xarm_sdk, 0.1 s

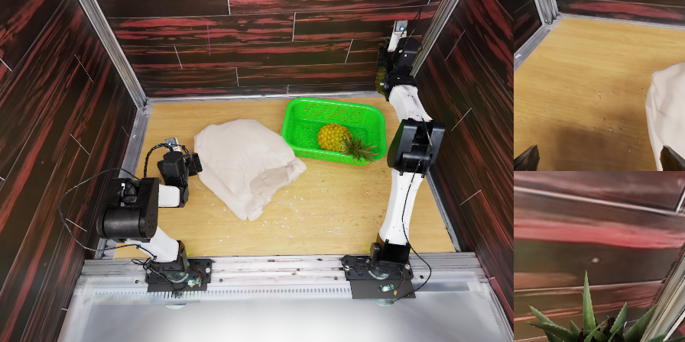R 689 -429 299, 97 -25 -5, -23 -96 17, 9. L 381 333 75, 87 20 -45, 23 -97 1, 90. Camera -179 42 884, 52 2 -85, -1 -100 -3
right.set_servo_cartesian([688.8, -429.2, 298.9, 106.9, -79.5, 59.1])
right.set_gripper_position(83)
left.set_servo_cartesian([380.5, 333.5, 75.4, 178.1, -63.5, 14.8])
left.set_gripper_position(850)

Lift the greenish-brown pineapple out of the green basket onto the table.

right.set_servo_cartesian([698.4, -434.7, 224.2, 13.9, -87.2, 155.2])
right.set_gripper_position(0)
left.set_servo_cartesian([380.6, 333.5, 75.5, 178.1, -63.6, 14.8])
